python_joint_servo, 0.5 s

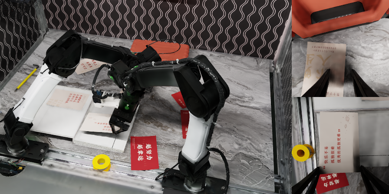R joints 58 88 56 -41 -11 -30, 144 -19 88, -1 34 -94, 100 0 -1, 91. L joints -45 136 101 -30 -16 -30, 420 -46 16, 49 -9 -87, -19 -98 -1, 50. Camera -569 -286 938, 70 17 -70, 23 -97 0
right.servo_j([1.012, 1.535, 0.971, -0.718, -0.190, -0.532])
right.gripper.move(0.091)
left.servo_j([-0.783, 2.370, 1.759, -0.518, -0.287, -0.524])
left.gripper.move(0.050)

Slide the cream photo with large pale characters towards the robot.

right.servo_j([1.015, 1.534, 0.988, -0.727, -0.220, -0.543])
right.gripper.move(0.089)
left.servo_j([-0.754, 2.232, 1.773, -0.693, -0.262, -0.513])
left.gripper.move(0.051)
